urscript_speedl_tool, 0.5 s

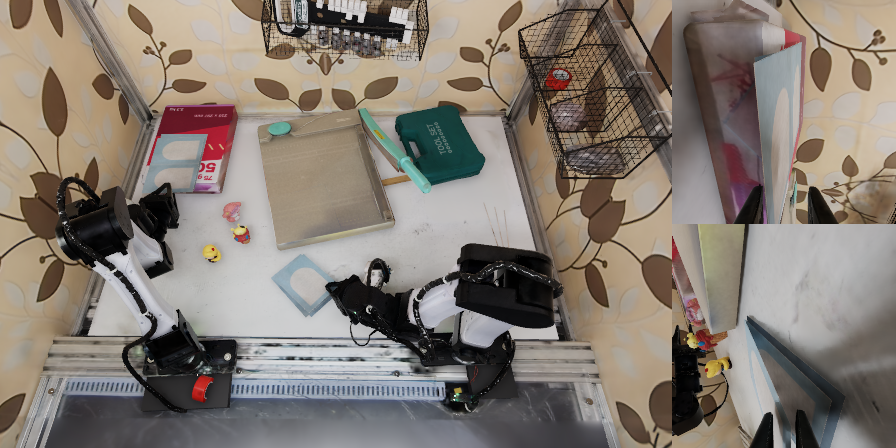R -27 882 329, -62 56 55, 38 83 -41, 11. L -458 845 589, -2 19 98, 1 -98 19, 24. Camera 919, -2 87 50, 100 2 0

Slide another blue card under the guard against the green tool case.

speedl(in_tool([0.002, -0.001, -0.001, 0.00, 0.00, -0.01]), a=5) # right
rq_move(205) # right
speedl(in_tool([0.000, -0.001, 0.000, 0.00, 0.00, 0.01]), a=5) # left
rq_move(255) # left
